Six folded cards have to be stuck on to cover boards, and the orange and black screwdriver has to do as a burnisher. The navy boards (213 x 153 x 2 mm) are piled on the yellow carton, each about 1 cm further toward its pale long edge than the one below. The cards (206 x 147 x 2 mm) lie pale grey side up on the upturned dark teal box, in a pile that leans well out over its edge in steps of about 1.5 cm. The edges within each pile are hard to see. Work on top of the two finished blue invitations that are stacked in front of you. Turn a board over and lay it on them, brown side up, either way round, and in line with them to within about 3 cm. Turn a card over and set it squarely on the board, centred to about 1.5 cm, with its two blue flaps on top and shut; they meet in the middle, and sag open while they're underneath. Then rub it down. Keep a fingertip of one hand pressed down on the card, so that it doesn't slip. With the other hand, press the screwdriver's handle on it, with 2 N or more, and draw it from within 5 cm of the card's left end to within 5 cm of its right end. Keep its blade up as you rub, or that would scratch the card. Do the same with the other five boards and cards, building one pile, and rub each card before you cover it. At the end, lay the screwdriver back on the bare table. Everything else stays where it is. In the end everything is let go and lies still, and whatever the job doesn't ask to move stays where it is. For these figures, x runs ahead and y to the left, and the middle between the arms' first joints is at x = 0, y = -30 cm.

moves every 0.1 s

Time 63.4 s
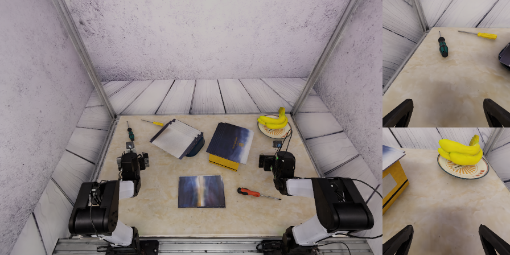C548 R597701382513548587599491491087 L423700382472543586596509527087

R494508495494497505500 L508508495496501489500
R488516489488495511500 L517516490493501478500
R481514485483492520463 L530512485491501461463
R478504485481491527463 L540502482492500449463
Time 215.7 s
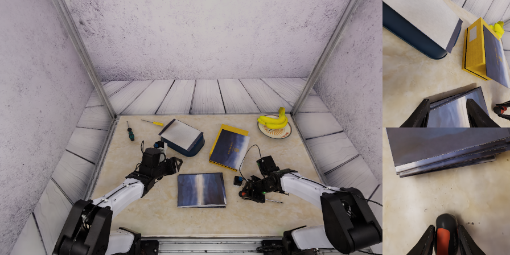C548 R556714339452588508520502598030 L479693368553555564577436492047

R494495499500498504490 L474462552497475438505
R495495499500498504490 L471463549498477441500
R495495499500498503490 L473470542499480450500
R495496499500498503490 L474476536500483458500
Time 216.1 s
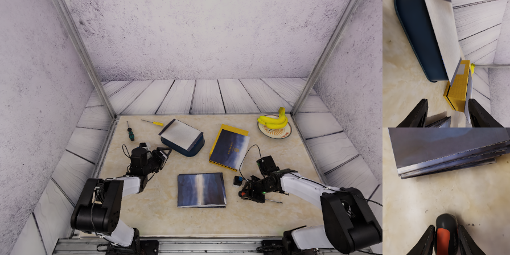C548 R555713339451587508519502598030 L468694382555536575533408520049

R496496500 L481479527502489471500
R498497500 L485482520503492481500
R499498501 L492480513506496490500
R499498501 L495479510507498495500
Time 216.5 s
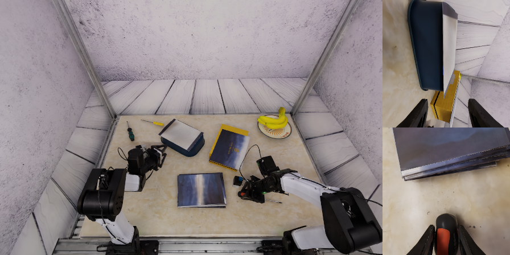C548 R554713339449586507518503598030 L465694386554529579513404527049

R500498501 L496480509508499498500
R500498501 L496482508507499499500
R500498501 L496483507507499499500
R500498502 L496483507507500500500
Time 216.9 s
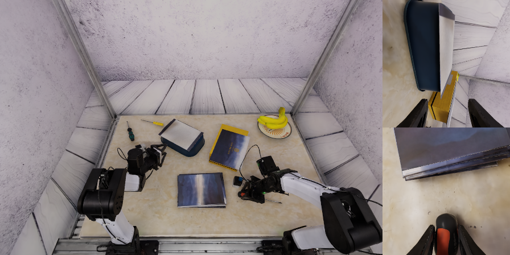C548 R554713339449586507518503598030 L464693387554528579511404526049

R500498502 L497485507506500500500
R500499502 L499488505505500500500
L500490504504500500500
L500494502
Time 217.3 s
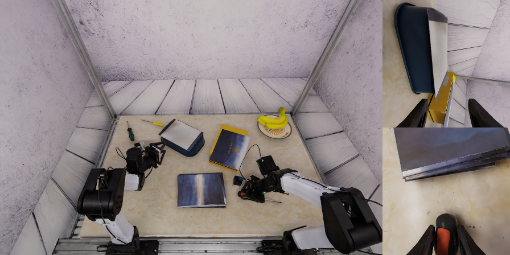C548 R554713339449586507518503598030 L464690388554524581511403521049

L500497501
L500498501
hold
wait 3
R500500501501500500514
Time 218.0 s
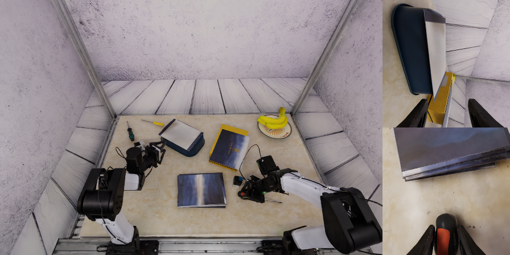C548 R554713339449586507518503598030 L464689388554523581511403520049

hold
R500501500500500500525
R501503497499500499513
R504499489495499499507
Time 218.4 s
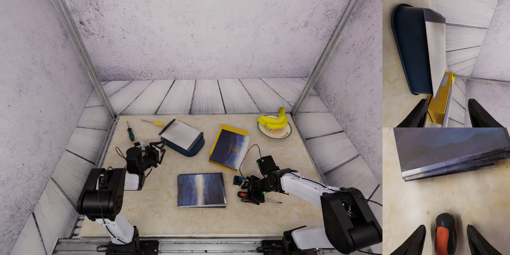C548 R554713339449586507518503598055 L464689388554523581511403520049

R508494481492498499500
R507475493493507506500
R504456508496517514500
R501447526496531526500
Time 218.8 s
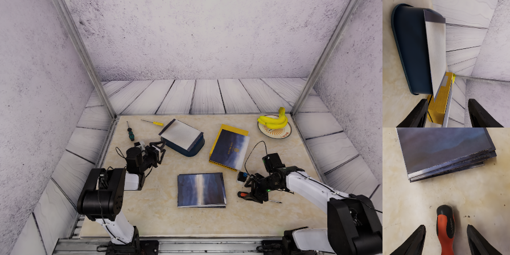C548 R557705340444582510527506596055 L464689388554523581511403520049

R500448535493541535500
R502458537488545542500
R503464539486544547500
R506473535484538548500
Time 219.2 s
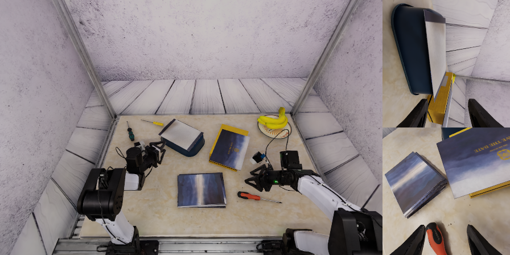C548 R561695350430563532558526577055 L464689388554523581511403520049

R507475535484532547500
R507477535484524545500
R507481533484519543500
R507484530483513540500 L500497500501500500500
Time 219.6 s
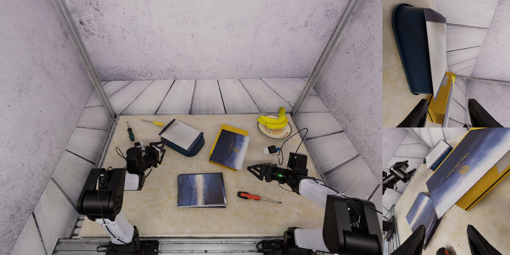C548 R565692361420535548557569545055 L464689388554523581511403520049

R507485527483509538500 L500495501502500500500
R508485527483505536500 L501490505507500499500
R508487525481502534500 L502485508511499497500
R510490525480500532495 L505491512514499495500
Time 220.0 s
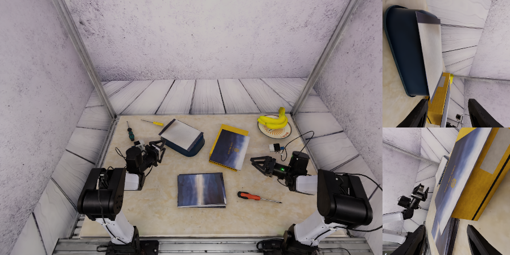C548 R568693368414516549530593521054 L464687389554518582510402515049

R511490527480499529495 L507503516514499494500
R511493530484499523500 L510522518509499494500
R509498529487500518500 L513530518505499495500
R501501524493501511500 L513524519504499496500
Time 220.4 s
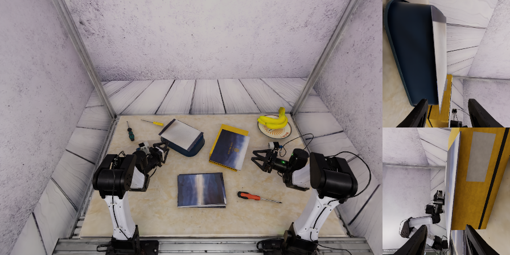C548 R571695376412506547508600502051 L467696394556513582506401512049

R494503519497502506500 L512518520503498497500
R486502513 L511508520503498498500
R481503512502501501500 L511506519502498499500
R481505511 L510507515
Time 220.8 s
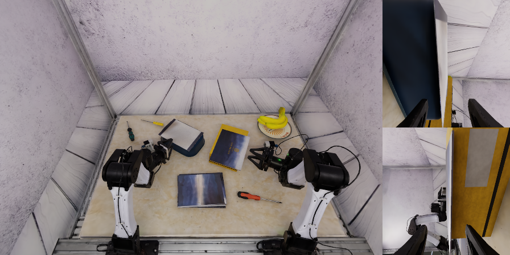C548 R567697380410503544502600498051 L471699401557509582504400508049

R484506511501502500500 L509510513
R490505509501503499500 L506514508498498500500
R494504508502504499500 L504515505
R497504507501504499500 L502516502497499500500
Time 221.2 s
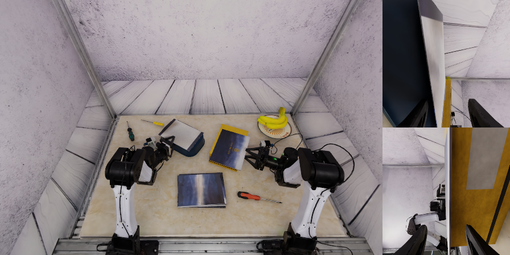C548 R563697381410503543502600497051 L473698404557508582504400506049

R499504507501504499500 L501515501497499500500
R499504506501504499500 L501514500497499500500
R500504506501504499500 L501513499497499500500
R500504505501503500500 L501513499497499500500
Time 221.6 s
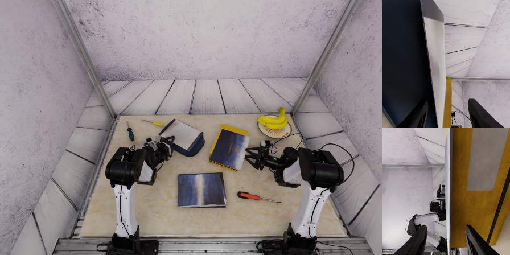C548 R563697381410503544502600497051 L473699404557508582504400507049

R499504505501503500500 L501513499497499500500
R499503504501503500500 L500511499
R500500503 L500506500
R501498502
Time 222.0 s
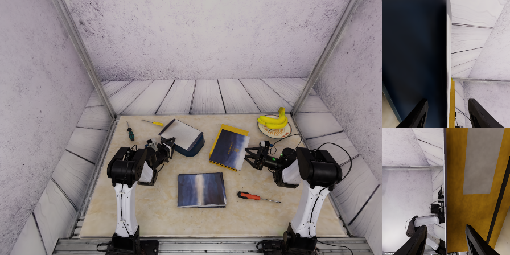C548 R563698382411503546502600498051 L474702404556510582504401509049

hold
hold
hold
hold
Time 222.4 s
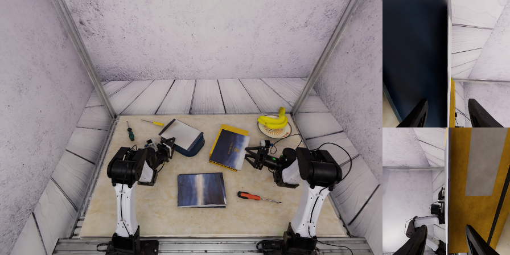C548 R563698383411502546502600499051 L474702404556510582504401509049

hold
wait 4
R500501499500499500460 L500499499501500500460
R500501499500499500460 L500500499500500500460
R499501499500500500467 L500500499500500500468
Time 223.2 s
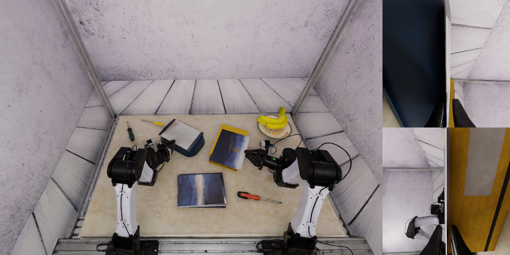C548 R563698383411503546502600498007 L474701404556509582504400509006

R499500500500500500488 L500501499500500500489
hold
L500503499
L500504499
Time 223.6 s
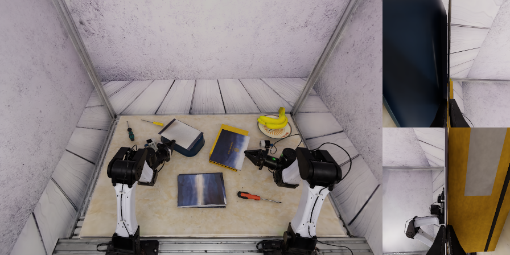C548 R563698383411502546502600499002 L474700404556508583504400507001

L500504499
R500499500 L500504499
R500493500499500502499 L500498499499500499499
R500487500498500503499 L500492499500500498499
R499480500500502501499 L499485499501500500499
R498475499503504498499 L499479499502499503499
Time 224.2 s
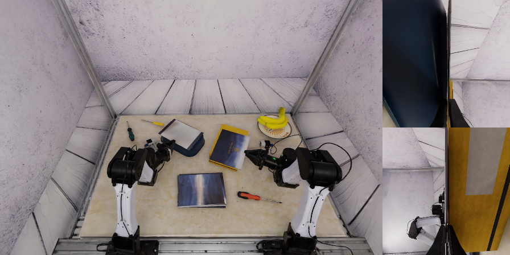C548 R563698383411502546501600497002 L474700404556508583503400507001

R489468492509505491499 L497471493504499514499
R481465486514505484499 L495466489506498524499
R472466479520504475499 L492454479511499536499
R470471476524504469499 L489449472514499544499
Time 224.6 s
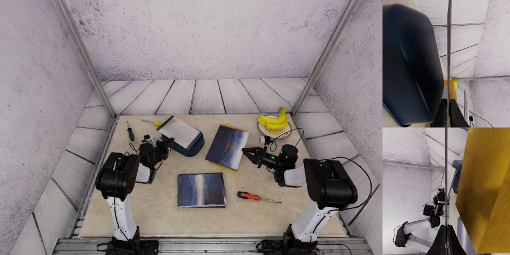C548 R556684377413507549515598511002 L472689400552515584524403503001

R472481473526505463499 L486453465515500551499
R474491472526505459499 L484459462514500556499
R478497469527504453499 L481469461512500561499
R482498468528504448499 L479475459511500565499
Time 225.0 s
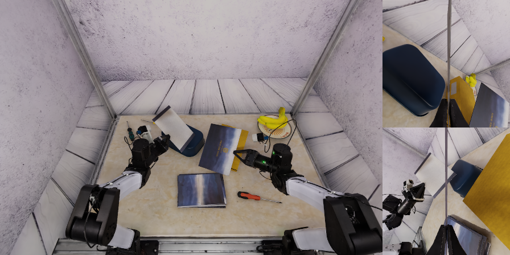C548 R544675367419522554547579539002 L469671388543523588568428486001

R485493465530502444499 L477479458509501570499
R488485464532500442499 L475478458508501573499
R490478464533498442499 L475478459505502575499
R494476463532497443499 L474479459502502576499
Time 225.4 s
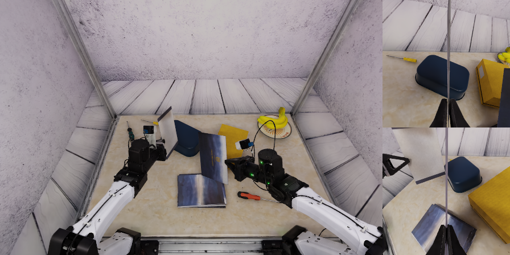C548 R532667352430541559571531563002 L465663375525536590597486478001

R497480463529497442499 L473490459495503576499
R500482464528498442499 L471500459490503575499
R499487466529497442499 L469509461487503573499
R497494469529497441499 L468513462485504572499
